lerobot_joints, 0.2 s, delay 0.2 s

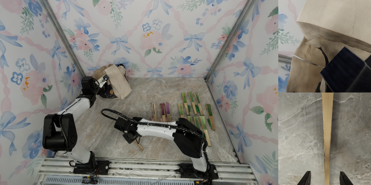R joints 68 116 85 -48 7 23, 175 80 58, 18 14 -97, 70 -71 3, 40. L joints 3 94 61 11 -2 53, 500 328 215, 92 6 -39, -27 -62 -74, 6. Camera -94 2 850, 62 4 -78, 3 -100 -3
{"right_j1.pos": 68.1, "right_j2.pos": 115.7, "right_j3.pos": 85.3, "right_j4.pos": -48.2, "right_j5.pos": 6.7, "right_j6.pos": 22.7, "right_grip.pos": 43, "left_j1.pos": 2.6, "left_j2.pos": 94.1, "left_j3.pos": 61.1, "left_j4.pos": 10.8, "left_j5.pos": -2.1, "left_j6.pos": 52.9, "left_grip.pos": 7}

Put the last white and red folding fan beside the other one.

{"right_j1.pos": 66.8, "right_j2.pos": 120.0, "right_j3.pos": 85.9, "right_j4.pos": -45.0, "right_j5.pos": 4.7, "right_j6.pos": 21.6, "right_grip.pos": 43, "left_j1.pos": 2.6, "left_j2.pos": 94.1, "left_j3.pos": 61.1, "left_j4.pos": 10.8, "left_j5.pos": -2.1, "left_j6.pos": 52.9, "left_grip.pos": 0}
